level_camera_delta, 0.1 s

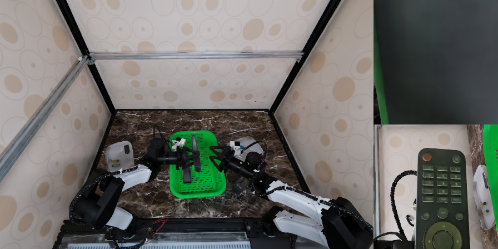R 122 663 393, -81 10 58, 7 99 -9, 72. L 46 674 377, 99 10 9, 9 -99 11, 47. Camera 881, 1 76 65, 100 -1 0

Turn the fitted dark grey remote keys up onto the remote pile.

R474470509510496508499 L508458497512507489456
